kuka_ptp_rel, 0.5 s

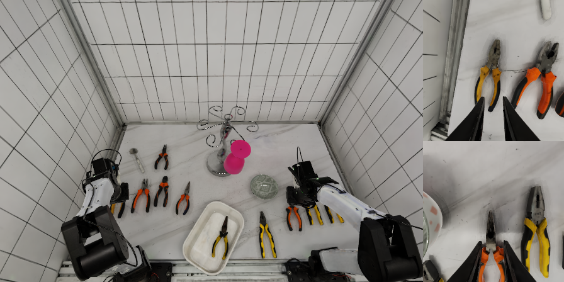R joints 8 77 41 -39 5 14, 258 -284 45, 28 -4 -96, -12 -99 1, 31. L joints 26 81 50 -41 -4 13, 260 440 71, 25 18 -95, 23 -96 -13, 27. Camera -132 57 884, 65 0 -76, -1 -100 -1

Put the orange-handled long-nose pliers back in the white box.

R: PTP_REL {A1 0.02, A2 3.48, A3 -1.47, A4 4.58, A5 0.55, A6 0.32}
R: GRIP(30.5)
L: PTP_REL {A1 -7.82, A2 5.03, A3 12.06, A4 -7.48, A5 0.69, A6 -4.74}
L: GRIP(38.0)
